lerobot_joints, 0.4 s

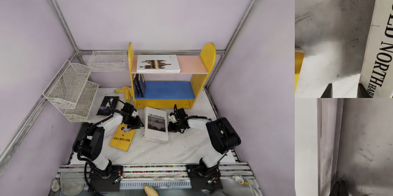R joints 20 98 45 -18 -30 21, 274 -110 13, 9 57 -82, 10 -82 -56, 0. L joints -22 94 56 -34 32 -32, 280 93 74, 6 -60 -80, 5 -80 60, 28. Camera -117 50 893, 63 -1 -78, -1 -100 0
{"right_j1.pos": 19.5, "right_j2.pos": 98.3, "right_j3.pos": 45.2, "right_j4.pos": -17.9, "right_j5.pos": -30.5, "right_j6.pos": 21.0, "right_grip.pos": 0, "left_j1.pos": -21.7, "left_j2.pos": 93.7, "left_j3.pos": 55.8, "left_j4.pos": -33.6, "left_j5.pos": 31.8, "left_j6.pos": -31.6, "left_grip.pos": 30}

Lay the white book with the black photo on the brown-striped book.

{"right_j1.pos": 19.3, "right_j2.pos": 98.5, "right_j3.pos": 44.5, "right_j4.pos": -18.2, "right_j5.pos": -31.8, "right_j6.pos": 18.6, "right_grip.pos": 0, "left_j1.pos": -19.3, "left_j2.pos": 90.6, "left_j3.pos": 46.9, "left_j4.pos": -8.2, "left_j5.pos": 55.4, "left_j6.pos": -37.3, "left_grip.pos": 48}
